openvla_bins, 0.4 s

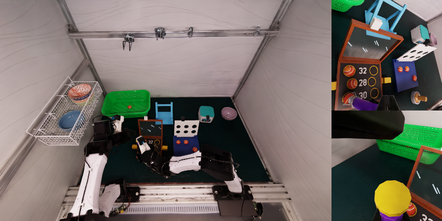R -153 199 784, -58 -42 69, 80 -45 40, 21. L -178 123 736, 54 -12 83, 77 -32 -55, 0. Camera 874, -1 -65 -76

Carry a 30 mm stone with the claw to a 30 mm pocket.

128 128 128 128 128 128 0 129 136 128 127 125 124 0
